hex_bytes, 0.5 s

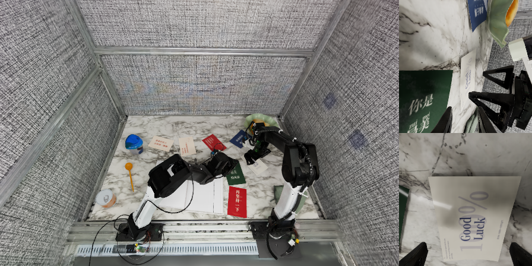R 333 827 499, 2 100 1, 84 -2 54, 91. L 212 815 466, 76 43 49, 37 -90 23, 28. Camera 868, 1 77 64, 100 -2 0

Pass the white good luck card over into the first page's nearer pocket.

7C87D096682D7D28150137FD7FA7F88137ED803B38
